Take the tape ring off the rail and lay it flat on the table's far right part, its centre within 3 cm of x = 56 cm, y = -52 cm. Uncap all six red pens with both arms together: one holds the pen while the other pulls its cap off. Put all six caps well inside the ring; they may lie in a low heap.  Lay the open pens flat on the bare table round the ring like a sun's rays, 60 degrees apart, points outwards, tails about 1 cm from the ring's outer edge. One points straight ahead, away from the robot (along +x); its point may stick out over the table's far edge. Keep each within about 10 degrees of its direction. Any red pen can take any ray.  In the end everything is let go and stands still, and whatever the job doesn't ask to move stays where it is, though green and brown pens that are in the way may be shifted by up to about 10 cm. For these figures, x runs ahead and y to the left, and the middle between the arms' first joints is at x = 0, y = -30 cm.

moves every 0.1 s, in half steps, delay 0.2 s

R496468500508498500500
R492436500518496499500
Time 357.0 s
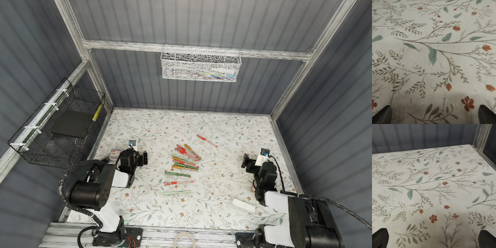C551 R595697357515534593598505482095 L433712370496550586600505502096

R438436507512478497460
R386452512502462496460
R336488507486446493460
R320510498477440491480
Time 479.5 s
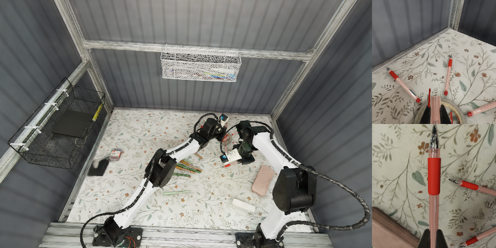C551 R571696348499600500474499597007 L563693400572535559564497423012

R500498504 L486590503489490517490
L478594503487492517490
L480564503493494512490
L482544505494494508490
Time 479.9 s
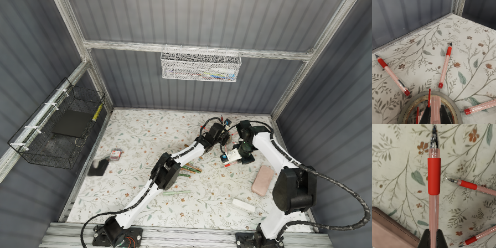C551 R571695348499600501474499597007 L566703398568543560567499426012

L484534507496494506490
L484526509498492506490
L485526511498492506490
L485526511498492506490
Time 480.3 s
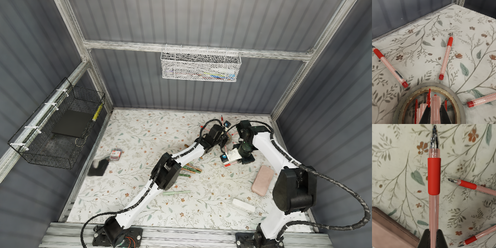C551 R571695348499600501474499597007 L565706398567546559567499426012

L486524509498494506490
L488520507498494504490
L494510504
hold
hold
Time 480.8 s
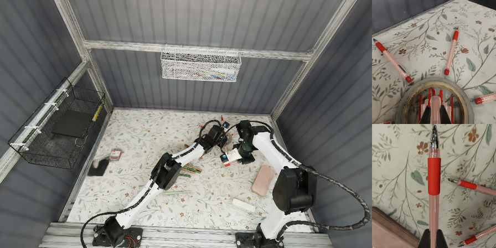C551 R571695348499600501474499597007 L564710399564548560569499427012

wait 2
L502496498
L502496498
L502496498
L502498498
L502498498
L502496498
L502496498
L502496498
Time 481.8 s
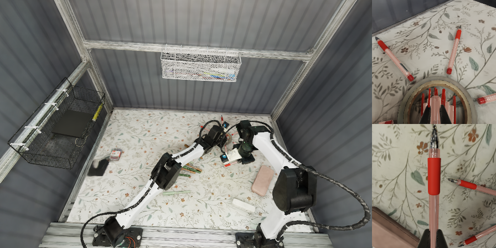C551 R571695348499600501474499597007 L563710399563548561570500428012

L504494500
L504492500
L504490500
L504490500
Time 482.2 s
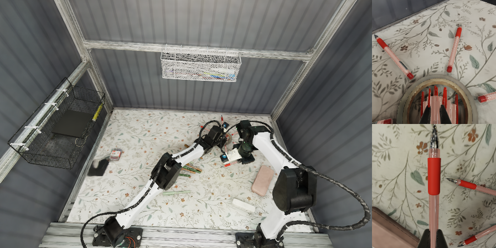C551 R571695348499600501474499597007 L563711399563549561570500428012

L504490500
L504490500502502498514
L502490502502502498513
L502492502502500498511
L502492502
L502492502
L502492502
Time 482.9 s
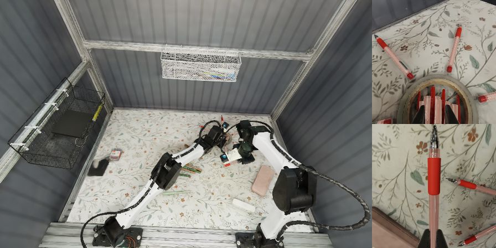C551 R571695348499600501474499597007 L563711399563549561570500428023

L502492502
L502494500
L500448508508500494500
L497402516513500489500
L479380515515508489500
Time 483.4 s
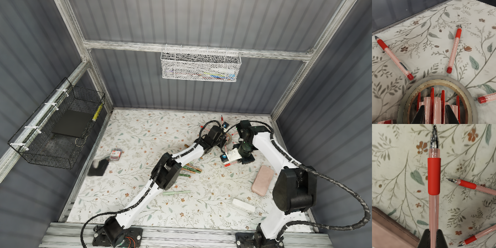C551 R571695348499600501474499597007 L563710399563548561570500428024

L459358516517516489500
R498502500502498500493 L414360511518528493500
R498502502 L382376504516538495500
R479504523502492508493 L349418484510540499527
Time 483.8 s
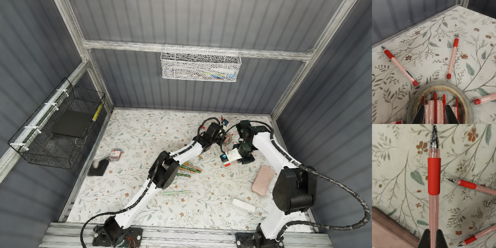C551 R571695348499600501474498597007 L560701400567545560567500426024

R460504544501488516493 L338448469508540502527
R431504588505480524493 L340470437504540502514
R410512613506474532493 L349474416506542498500
R395522626506470536493 L360474393506542494500
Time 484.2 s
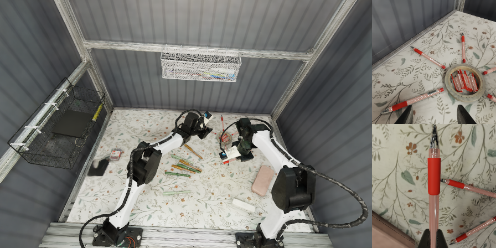C551 R568693354496600506472493596007 L533691400573545552557501418050

R389526628508468538493 L367470381509540489500
R388534620510468538493 L377474367509538485500
R390544608508466536493 L384478356511536483500
R418568567499474526493 L395486345511536481500
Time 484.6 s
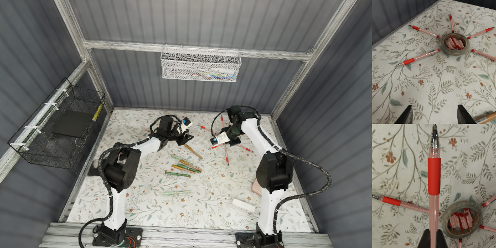C551 R554694378480597514462480590007 L507692386580545540546498411050

R442586535491482517493 L403490337511534479500
R470594498480488507493 L417494328513532477500
R484586493480494505493 L424498322513530475500
R497578484480496501493 L441502329513526475500
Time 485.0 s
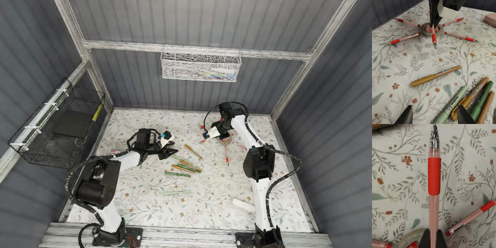C551 R543703390469594514456473585007 L487692363586539532536496407050

R505572480480498497493 L451506338513522477500
R505556482484498499493 L470504383513516483500
R503544484488498499493 L480500423511510489500
R503534486490498501493 L492494460510506493500
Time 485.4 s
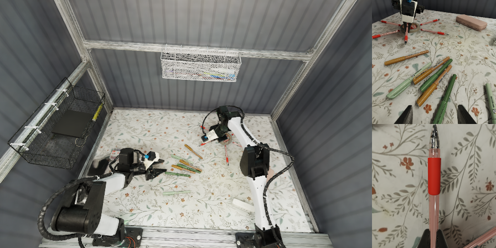C551 R542711390469595508455478586007 L476695339592529527530497405050

R503530488490498501493 L496496472504506496500
R503532486490498501493 L499500478500506496500
R503532486490498501493 L499504480498506496500
R501530488490498501493 L499504480496506496500
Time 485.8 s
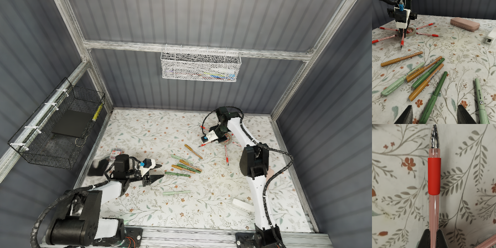C551 R542712390470595507455479587007 L474694334592526528528502404050

R501526488492498500493 L499504480496506496500
R499516490494500500493 L499506480496504496500
R498502494 L501506484494502498500
R498494500 L501504490
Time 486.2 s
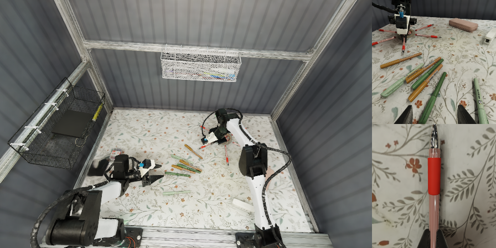C551 R543716388470595504454482587007 L474694333593525527527503404050

R498494500
R498496500
R500496500
R500496500
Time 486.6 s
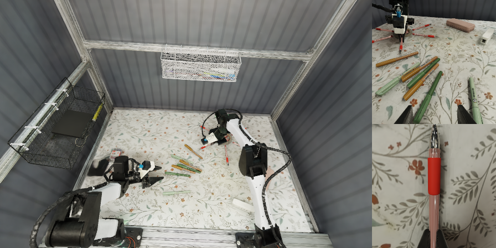C551 R542716388470595503454483587007 L474694331593525526526501404050

R500496500
R500496500
R500496502
R500496502
R500496500
R500496500
R500496502
R500496502
R502496502
R500496502
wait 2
R500496502500500500515
R500496502500500500515
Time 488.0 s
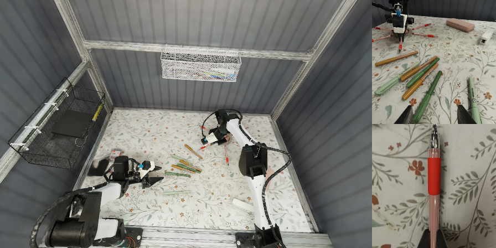C551 R542716388470595503454483587007 L474694331593525526526500404050

R500496500500500500512
hold
hold
hold
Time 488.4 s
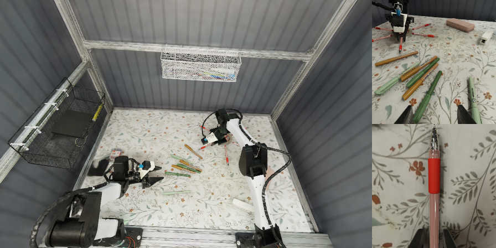C551 R542716388470595503454483587021 L474694331593525526526500404050

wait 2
R499462510510500503500
R497424518520500505500
R505386524526508507500
R514354527532514508500
R541344510529536508500
R568352490519556511500
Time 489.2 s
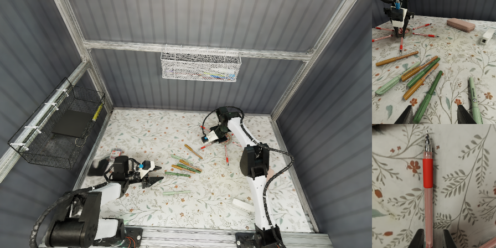C551 R542708389469595508455478587021 L474694331593525526527500404050

R596376461507576514500
R611390448501590516500
R616412426497596518500
R614422416499600518500
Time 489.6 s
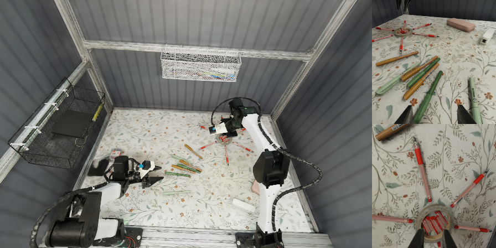C551 R553686384468592523481470594021 L474694331593525526527500404050

R607442398499602522500
R600454390501604524500
R594476381501608526500
R588492379504608528500
